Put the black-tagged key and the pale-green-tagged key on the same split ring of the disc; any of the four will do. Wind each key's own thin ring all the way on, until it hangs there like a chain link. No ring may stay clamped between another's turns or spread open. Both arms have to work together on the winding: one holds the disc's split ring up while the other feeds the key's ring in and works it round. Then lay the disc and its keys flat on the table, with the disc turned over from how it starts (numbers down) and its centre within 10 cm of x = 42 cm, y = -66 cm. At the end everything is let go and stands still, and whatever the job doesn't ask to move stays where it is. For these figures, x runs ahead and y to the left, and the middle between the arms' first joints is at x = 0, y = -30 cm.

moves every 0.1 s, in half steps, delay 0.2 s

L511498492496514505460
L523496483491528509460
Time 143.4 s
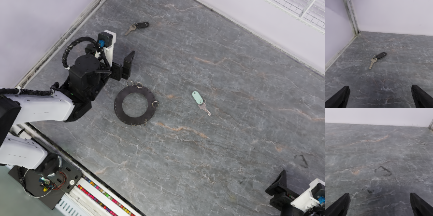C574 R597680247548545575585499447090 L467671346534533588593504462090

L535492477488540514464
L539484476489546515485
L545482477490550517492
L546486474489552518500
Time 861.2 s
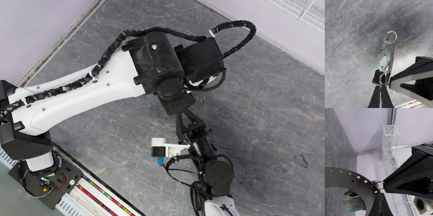C574 R512651293458487590517402494002 L509647296514599510545503411001

R494516499493498498499 L510486493496502495499
R494518499492498499499 L511486492496502495499
R493520500492498499499 L511490492496502495499
R493522500490498497499 L509492491498502494499
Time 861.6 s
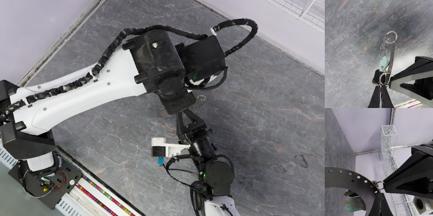C574 R512650293458486590517402492002 L509646296513599510545503411001

R493522500490496497499 L509492491498502494499
R493524500490496497499 L509492491498502494499
R493522500490496497499 L509492491498502494499
R493522500490498497499 L509492491498502494499
R493524500490498497499 L509492491498502494499
R493524500490498497499 L509492491498502494499
R493524500490496497499 L509492491498502494499
R493524500490496497499 L509492491498502494499
R493522500490496497499 L509492491498502494499
R493522500490498497499 L509492491498502494499
R493524500490498497499 L509492491498502494499
R493522500490498497499 L509490491498502494499
R493524500490496497499 L509488491498502494499
R493522500490496497499 L510486493498502494499
R493524500490496497499 L511482492498502494499
R493526500489498498499 L511484492498502494499
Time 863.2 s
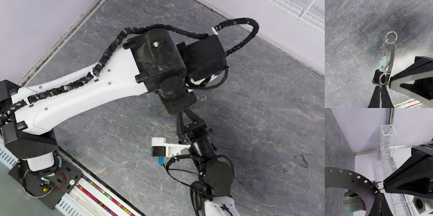C574 R512649293458485590517402492002 L509645296513599510545503411001

R493528500488498497499 L510484490498502494499
R493532500486496498499 L510484490498502494499
R493534500486496498499 L511484492498502494499
R491534501486496498499 L510486490498504494499
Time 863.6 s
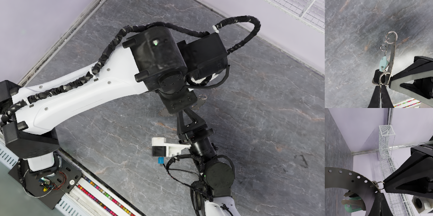C574 R512648293458483589517402490002 L510644296513599510545503411001

R491536501483496497499 L509488491498504494499
R491538501483496497499 L509490491498502494499
R491538501483496497499 L509490491498502494499
R491538501483496497499 L510490493498502494499
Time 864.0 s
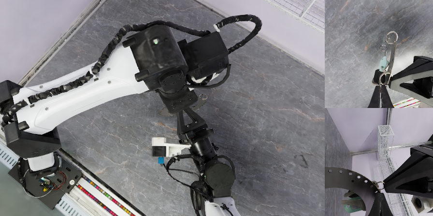C574 R512647293459482589517402489002 L510643296513599510545503411001

R491538501483496497499 L510490493498504494499
R491538501483496497499 L509490491498504494499
R490540500483496497499 L509490491498502494499
R490540500483496497499 L510490490498502494499
R491540501483496497499 L509490491498502494499
R491540501483496497499 L509490491498504494499
R491540501483496497499 L509492491498504494499
R491540501483496497499 L509492491498502494499
R490540500483496497499 L509490491499502491499
R491540501483496497499 L509488491501502487499
R491540501483496497499 L509486491501504484499
R490538500483496497499 L510482490503504480499
